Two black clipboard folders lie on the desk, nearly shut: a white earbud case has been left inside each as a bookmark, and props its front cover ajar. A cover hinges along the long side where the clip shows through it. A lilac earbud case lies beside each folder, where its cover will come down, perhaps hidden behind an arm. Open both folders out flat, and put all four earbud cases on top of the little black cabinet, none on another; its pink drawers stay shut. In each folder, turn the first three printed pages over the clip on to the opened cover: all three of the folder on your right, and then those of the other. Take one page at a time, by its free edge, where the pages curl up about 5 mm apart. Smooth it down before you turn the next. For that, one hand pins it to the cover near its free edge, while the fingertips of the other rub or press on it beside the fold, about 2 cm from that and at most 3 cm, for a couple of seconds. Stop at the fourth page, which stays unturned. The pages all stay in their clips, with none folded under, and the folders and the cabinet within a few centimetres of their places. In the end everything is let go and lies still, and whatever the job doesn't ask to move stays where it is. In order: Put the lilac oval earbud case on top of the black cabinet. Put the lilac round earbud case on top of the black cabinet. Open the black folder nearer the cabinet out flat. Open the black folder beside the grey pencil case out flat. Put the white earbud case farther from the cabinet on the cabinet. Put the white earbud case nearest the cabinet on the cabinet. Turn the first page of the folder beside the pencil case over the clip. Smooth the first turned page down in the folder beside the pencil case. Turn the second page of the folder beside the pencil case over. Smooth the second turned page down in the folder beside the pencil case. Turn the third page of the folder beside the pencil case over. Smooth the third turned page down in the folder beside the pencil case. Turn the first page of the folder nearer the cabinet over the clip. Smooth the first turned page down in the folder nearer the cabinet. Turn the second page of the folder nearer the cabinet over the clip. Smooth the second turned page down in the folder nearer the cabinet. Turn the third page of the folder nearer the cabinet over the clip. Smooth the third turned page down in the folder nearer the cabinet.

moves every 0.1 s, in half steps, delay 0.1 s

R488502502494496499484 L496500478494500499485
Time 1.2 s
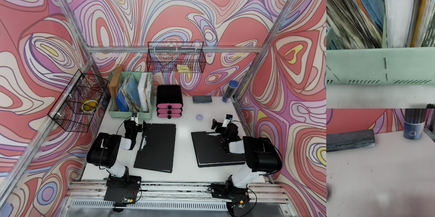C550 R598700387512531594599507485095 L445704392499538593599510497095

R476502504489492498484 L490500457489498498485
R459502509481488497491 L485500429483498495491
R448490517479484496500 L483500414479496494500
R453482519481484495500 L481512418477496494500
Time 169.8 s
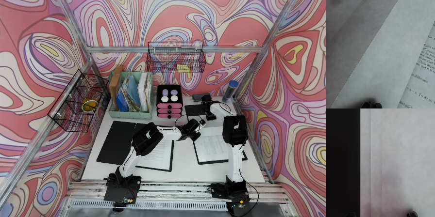C550 R590716407539586531508531405043 L556715372562569539553500415002

R491524494494498503500 L501518496
R493524493494498503500 L501518496
R493524493494498503500 L501518496
R493524493494498503500 L501518494
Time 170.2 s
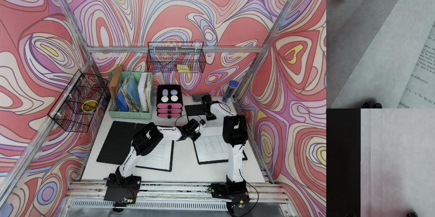C550 R591716407540586531508531405043 L557715372562568539553500415002

R492524491494498503500 L499518494
R490524492492498503500 L499516494
R492524491492498503500 L495516497
R490524492493498505500 L493514497
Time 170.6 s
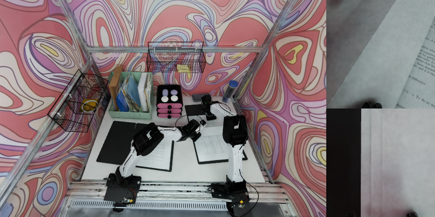C550 R591716408540586532508532405043 L557715372563567539553500415002

R491524494495498505500 L493514497
R491524494495498505500 L493514497
R490524492493498505500 L493514497
R490524492493498505500 L493514497
R490524492493498505500 L493512497
R490524492493498505500 L493512497
R490524492493498505500 L493512497
R490524492493498505500 L493512497
R490524492493498505500 L493512497
R490524492493498505500 L493512497
R490524492493498505500 L493512497
R491524494493498505500 L493512497
R491524494493498505500 L493512497
R491524494493498505500 L493512497
R491522494493498505500 L493512497
R493522493494498503500 L493512497
R493522493494498503500 L493512497
R493522493494498503500 L493512497
R493522493494498503500 L495512497
R493522493494498503500 L493512497
R493522493494498503500 L493512497
R493522493494498503500 L493512497
R493522493494498503500 L493512497
R493522493494498503500 L493512497
R493522493494498503500 L493512497
R493522493494498503500 L493512497
R498504498494498503500 L502496500
R503488504494498503500 L508480501
R503466504494498503500 L508456501
R501444504 L508434501
R503444506 L509434503
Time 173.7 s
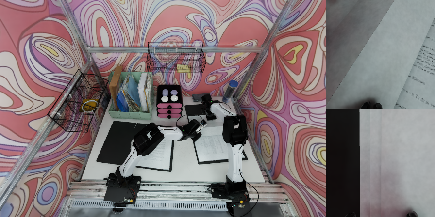C550 R590715407537588529508528404043 L557716371559571537553500415002

R503454508 L511434506503500493500
R505468505 L516432507506500489500
R505470507 L518432509508500486500
R506468511505500495500 L518432509508500486500
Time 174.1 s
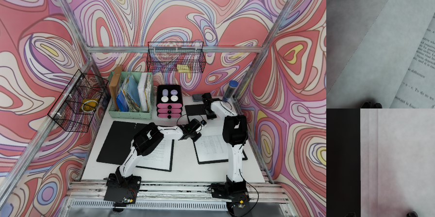C550 R589713407536589528508527404043 L556716370558573536553500415002

R506468513505500495500 L518432509508502486500
R506470513508500497500 L518432509508502486500
R506480509505500495500 L518434509508502486500
R507488503 L516440509508500486500
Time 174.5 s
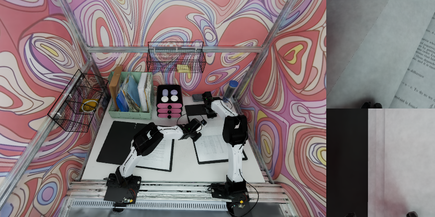C550 R589710408536589529508528404043 L557714371558573536553500415002

R507490503 L514458508506500491500
R505490503 L507484505
R503492504 L504502501
R501492504 L502510500
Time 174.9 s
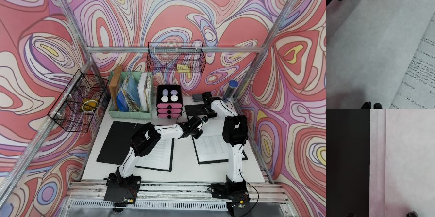C550 R590710408538588529509528404043 L558707372561569539553500415002

R499492504 L502508500
R498494502 L502508500
L500508500
L500510500
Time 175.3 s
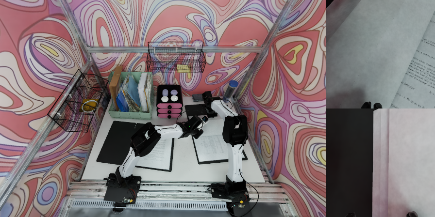C550 R590709408538587530509529405043 L559706372562569539553500415002

L500510498
L498510498
L498512498
L498512498
L498512498
L498512498
L498512498
L498512498
R498478513502496500463 L491486496499498504540
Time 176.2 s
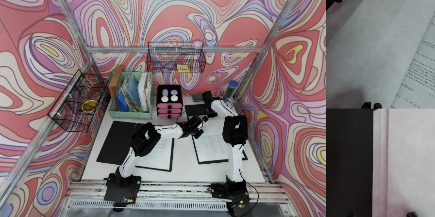C550 R590709408538587530509529405043 L559706372562568539553500415002

R494458525502490498463 L484462491497494507540
R492458536504476489481 L460460481497480517524
R490478536505464483500 L440450472498468523500
R492510526500456476500 L427442468500460524500
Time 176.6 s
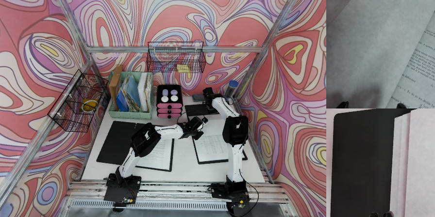C550 R590702413538585536517532407002 L555708369554574540558503418043

R491510528502452475500 L417444468500454524500
R487494539510448474500 L408462472499450529500
R482482548514446475500 L400480473498446533500
R482480548516446475500 L395486472498446535500
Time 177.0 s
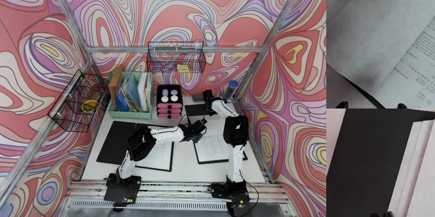C550 R590705415538582542538528412002 L548704363538579548569509429043

R481480550516444475500 L397476470500446533500
R480484548516444475500 L399466471502446532500
R477484551516444477500 L399462471504446532500
R477484551517444479500 L397464472502446532500
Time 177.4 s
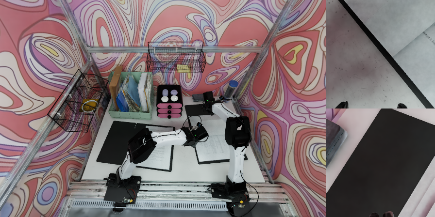C550 R589704419536576555562524425002 L537705357514584552581521445043

R477482551517442479500 L391476469502446536500
R477480551517442479500 L386486466501446540500
R477478551518442478500 L384496464500448545500
R481478550519442480500 L385506462498450547500
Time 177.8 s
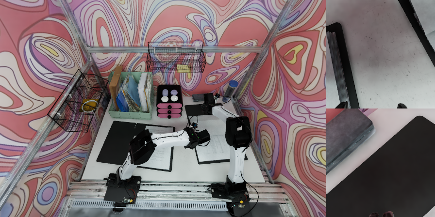C550 R586705424528570565582518445002 L526702352492585552589530465043

R478478547519442480500 L385510462501452549500
R480478538516456487500 L408500474503464538500
R478480534516460487500 L430510484504476536500
R477484531514464489500 L448514493506486531500
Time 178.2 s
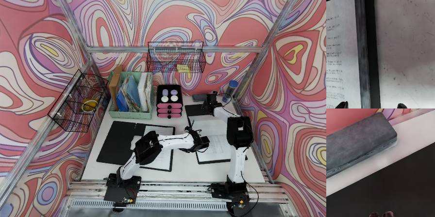C550 R585703429519565574593512466002 L516707346468583546588544482043

R479490528512466490500 L457522498505490530500
R484494525511470492500 L461520499505494528500
R487498521508476497500 L465502500506496523500
R485502521508476497500 L465496500505498519500
